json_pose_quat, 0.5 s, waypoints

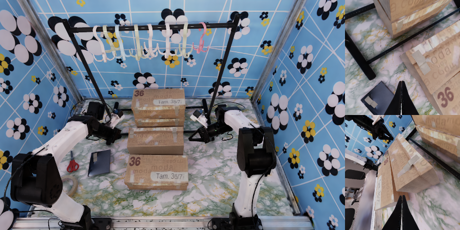R 345 -135 143, -10 87 -48, 73 -26 -63, 0. L 362 214 136, 32 -35 -88, -50 -85 15, 0. Camera -118 -51 879, 64 1 -77, 0 -100 -1
{"right": {"position": [0.345, -0.135, 0.143], "rotation": [0.481, -0.778, -0.370, -0.163], "gripper": 0.000}, "left": {"position": [0.362, 0.214, 0.136], "rotation": [0.132, 0.941, -0.236, 0.205], "gripper": 0.000}}

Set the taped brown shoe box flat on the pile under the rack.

{"right": {"position": [0.360, -0.143, 0.119], "rotation": [0.438, -0.718, -0.493, -0.223]}, "left": {"position": [0.357, 0.211, 0.102], "rotation": [0.241, 0.827, -0.440, 0.253]}}
